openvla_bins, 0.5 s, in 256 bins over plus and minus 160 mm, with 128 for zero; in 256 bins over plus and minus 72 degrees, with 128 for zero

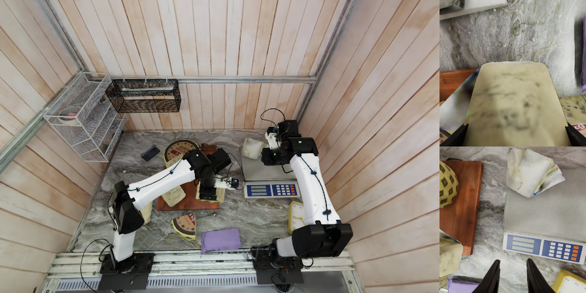R 197 53 767, -20 21 96, 98 -3 21, 27. L -31 179 787, 13 52 85, -10 86 -51, 86. Camera 890, 0 -63 -77

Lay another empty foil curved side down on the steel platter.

60 121 126 124 84 121 72 95 118 138 141 159 171 227
